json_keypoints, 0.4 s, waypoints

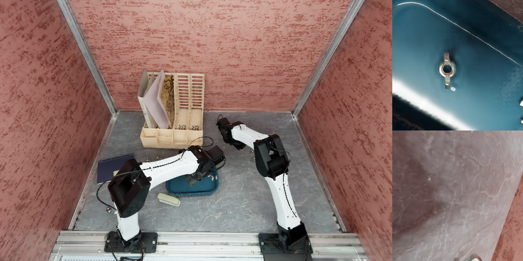R 487 -234 50, 38 -71 -60, 36 -48 80, 6. L 248 59 100, 27 13 -96, 58 -81 5, 46. Camera -135 51 896, 63 0 -78, 1 -100 0
{"right": {"points": [441.6, -149.1, 121.8, 482.2, -228.0, 40.0, 491.4, -240.5, 60.8]}, "left": {"points": [215.7, 43.1, 214.2, 266.7, 32.1, 101.2, 228.4, 85.8, 98.0]}}

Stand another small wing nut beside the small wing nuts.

{"right": {"points": [457.7, -158.1, 76.5, 502.8, -243.7, 4.5, 508.6, -253.9, 23.8]}, "left": {"points": [217.8, 48.1, 201.1, 268.8, 45.3, 87.6, 229.8, 98.9, 88.1]}}
